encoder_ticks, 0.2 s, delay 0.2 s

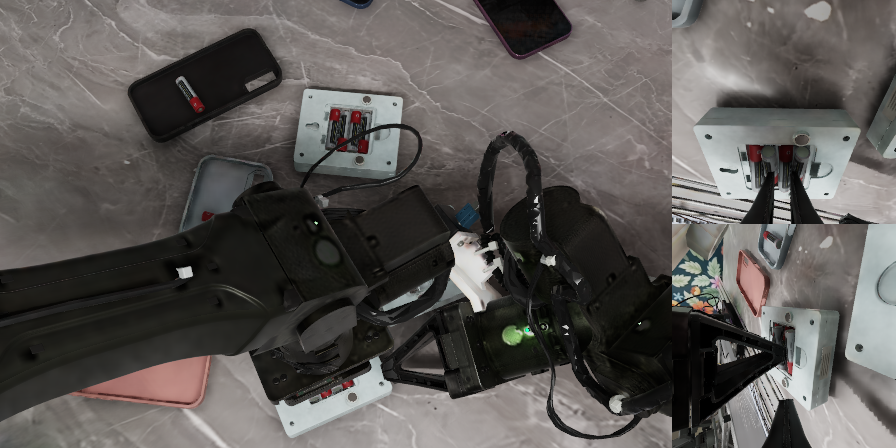R joints 44 85 23 15 -44 42, 134 -17 57, -14 84 -53, 25 -49 -84, 0. L joints -59 99 62 -52 5 -85, 137 43 44, -8 -4 -100, 42 -91 1, 14. Camera 11 13 723, 35 3 -94, 1 -100 -3
2550,3016,2306,2223,1547,2531,0,1373,3176,2749,1456,2108,1085,14

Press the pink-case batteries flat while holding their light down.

2550,3016,2306,2223,1547,2531,0,1366,3080,2701,1477,2123,972,14
